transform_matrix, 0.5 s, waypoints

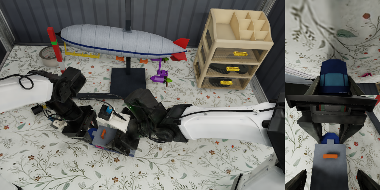R 208 48 93, 22 68 -70, 96 -26 5, 82. L 225 122 58, -14 -44 -89, 96 -27 -1, 42. Camera -122 2 696, 63 -6 -78, -4 -100 5
right matrix: 0.152 0.964 0.219 0.208 0.688 -0.262 0.677 0.048 0.710 0.047 -0.703 0.093; gripper: 0.082
left matrix: 0.237 0.962 -0.138 0.225 0.855 -0.274 -0.440 0.122 -0.461 -0.013 -0.887 0.058; gripper: 0.042

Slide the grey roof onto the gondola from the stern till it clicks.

right matrix: 0.190 0.962 0.194 0.199 0.728 -0.271 0.630 0.023 0.659 0.022 -0.752 0.094
left matrix: 0.252 0.959 -0.127 0.228 0.840 -0.282 -0.463 0.118 -0.480 0.010 -0.877 0.064; gripper: 0.031
